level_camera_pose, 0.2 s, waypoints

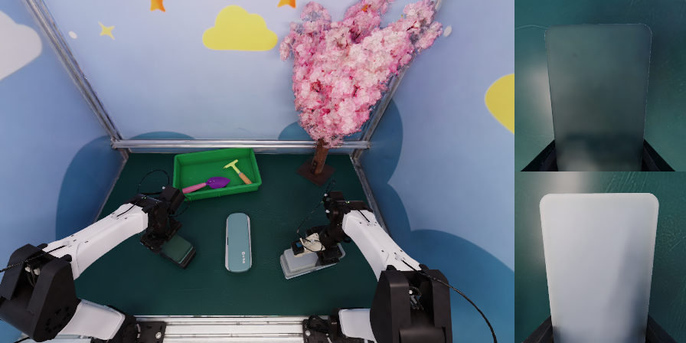R 196 726 268, -25 96 -8, -26 1 96, 68. L -310 731 318, -23 97 12, 50 1 87, 68. Camera 808, 1 76 65, 100 -1 0
R549682317475596492474501596068 L423683329477597512550501587068

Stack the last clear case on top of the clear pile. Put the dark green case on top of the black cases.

R549686317475597492473502596054 L424686330477597512551502586054
